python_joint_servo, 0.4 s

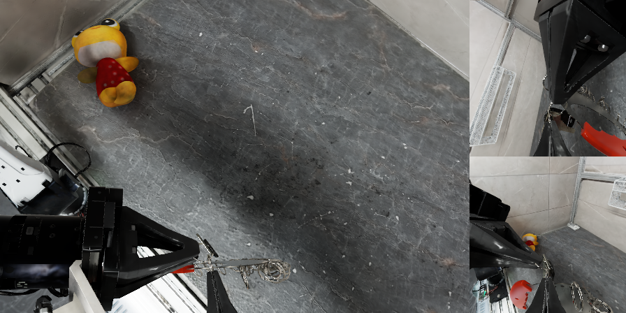R joints 79 50 58 -19 19 3, 115 -8 376, 50 85 -18, 86 -50 0, 1. L joints -91 56 72 -43 -43 39, 115 38 379, 66 -66 -35, -59 -18 -79, 2. Camera 145 -2 750, 19 18 -97, 70 -71 0
right.servo_j([1.378, 0.873, 1.011, -0.331, 0.331, 0.059])
right.gripper.move(0.001)
left.servo_j([-1.583, 0.969, 1.261, -0.753, -0.743, 0.686])
left.gripper.move(0.002)

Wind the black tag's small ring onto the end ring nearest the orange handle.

right.servo_j([1.371, 0.863, 1.003, -0.348, 0.330, 0.060])
right.gripper.move(0.000)
left.servo_j([-1.424, 1.072, 1.508, -1.069, -0.347, 0.705])
left.gripper.move(0.000)
